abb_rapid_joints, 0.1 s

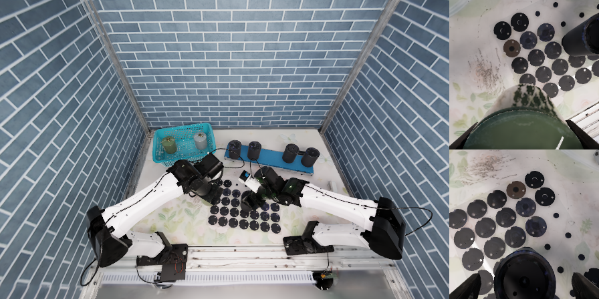R joints 48 65 42 -29 -2 -3, 196 -73 129, 36 47 -81, 79 -62 0, 86. L joints -52 75 73 -70 -5 -16, 181 101 202, 25 -17 -95, -58 -82 0, 78. Camera -154 53 883, 63 -3 -78, -6 -100 -1
T_ROB_R: MoveAbsJ [48.3,65.2,41.7,-29.3,-1.5,-2.8], vmax, fine, tool0;
T_ROB_R: g_MoveTo 85.8;
T_ROB_L: MoveAbsJ [-51.7,74.9,72.8,-69.9,-4.7,-15.7], vmax, fine, tool0;
T_ROB_L: g_MoveTo 77.7;

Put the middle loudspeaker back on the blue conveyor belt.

T_ROB_R: MoveAbsJ [48.5,66.2,36.9,-23.6,-1.5,-2.6], vmax, fine, tool0;
T_ROB_R: g_MoveTo 86.5;
T_ROB_L: g_MoveTo 66.3;
